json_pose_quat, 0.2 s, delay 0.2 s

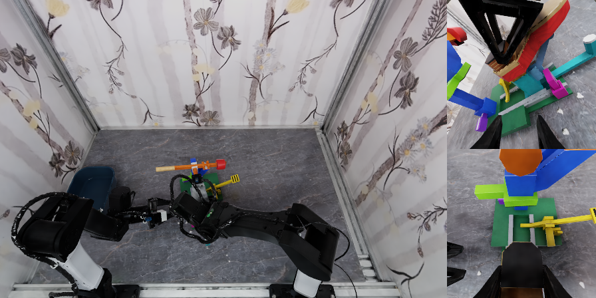R 277 19 124, 72 15 -68, 20 -98 0, 39. L 272 122 80, 29 -92 -26, -78 -7 -62, 35. Camera -128 -65 903, 64 0 -77, 0 -100 0
{"right": {"position": [0.277, 0.019, 0.124], "rotation": [0.043, -0.912, -0.092, -0.398], "gripper": 0.039}, "left": {"position": [0.272, 0.122, 0.080], "rotation": [0.173, 0.442, -0.660, 0.582], "gripper": 0.035}}

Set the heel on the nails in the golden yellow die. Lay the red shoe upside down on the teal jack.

{"right": {"position": [0.277, 0.019, 0.123], "rotation": [0.043, -0.911, -0.092, -0.399], "gripper": 0.055}, "left": {"rotation": [0.173, 0.441, -0.660, 0.583], "gripper": 0.036}}
